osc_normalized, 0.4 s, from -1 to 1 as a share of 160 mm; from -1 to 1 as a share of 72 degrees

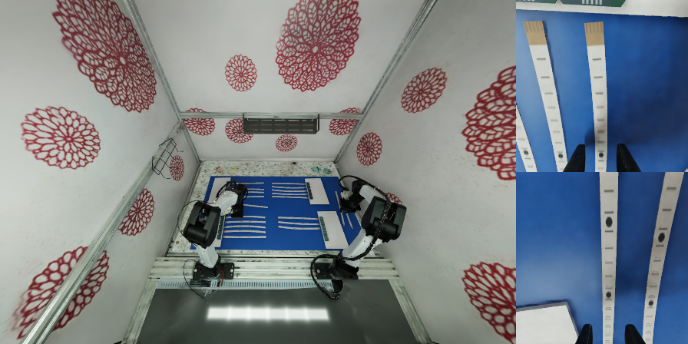R 309 -451 37, -1 1 -100, -16 -99 -1, 23. L 286 204 24, 0 0 -100, 100 4 0, 23. Camera -94 83 881, 65 0 -76, 0 -100 0

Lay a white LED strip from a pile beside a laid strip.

[-0.019, 0.021, -0.064, 0.001, 0.003, 0.004, 0.49, 0.130, -0.076, 0.207, 0.000, 0.000, -0.042, 0.50]
